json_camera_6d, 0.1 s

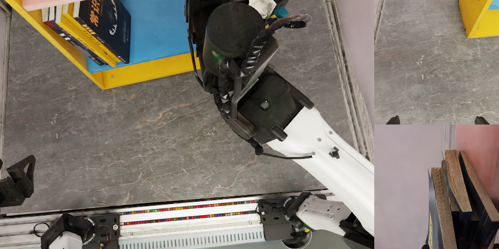R 21 -238 359, -15 -97 18, -1 19 98, 20. L -368 82 506, -6 -56 83, 100 -9 1, 66. Camera 756, 0 -18 -98
{"right": {"position": [0.021, -0.238, 0.359], "rotation": [0.988, -0.151, 0.035, -0.006, 0.188, 0.982], "gripper": 0.020}, "left": {"position": [-0.368, 0.082, 0.506], "rotation": [-0.067, -0.826, -0.560, 0.996, -0.090, 0.015], "gripper": 0.066}}

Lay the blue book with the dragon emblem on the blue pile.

{"right": {"position": [0.022, -0.237, 0.359], "rotation": [0.987, -0.161, 0.026, 0.017, 0.260, 0.965], "gripper": 0.033}, "left": {"position": [-0.368, 0.082, 0.506], "rotation": [-0.067, -0.826, -0.560, 0.996, -0.091, 0.015], "gripper": 0.065}}
